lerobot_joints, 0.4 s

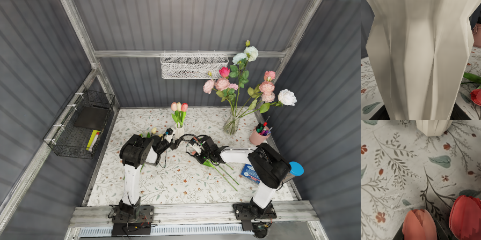R joints 37 103 49 0 -6 -8, 314 -35 23, 38 44 -81, 74 -67 -1, 26. L joints -18 125 41 77 33 3, 423 75 80, 63 -77 -10, -77 -64 2, 61. Camera -110 74 887, 64 -1 -77, -2 -100 0
{"right_j1.pos": 37.0, "right_j2.pos": 103.5, "right_j3.pos": 49.4, "right_j4.pos": -0.1, "right_j5.pos": -5.9, "right_j6.pos": -8.3, "right_grip.pos": 28, "left_j1.pos": -17.6, "left_j2.pos": 124.6, "left_j3.pos": 41.3, "left_j4.pos": 76.9, "left_j5.pos": 32.5, "left_j6.pos": 2.8, "left_grip.pos": 66}

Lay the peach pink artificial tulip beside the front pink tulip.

{"right_j1.pos": 37.4, "right_j2.pos": 103.4, "right_j3.pos": 48.4, "right_j4.pos": 0.4, "right_j5.pos": -5.7, "right_j6.pos": -9.2, "right_grip.pos": 23, "left_j1.pos": -17.6, "left_j2.pos": 124.6, "left_j3.pos": 41.3, "left_j4.pos": 76.9, "left_j5.pos": 32.5, "left_j6.pos": 2.8, "left_grip.pos": 60}
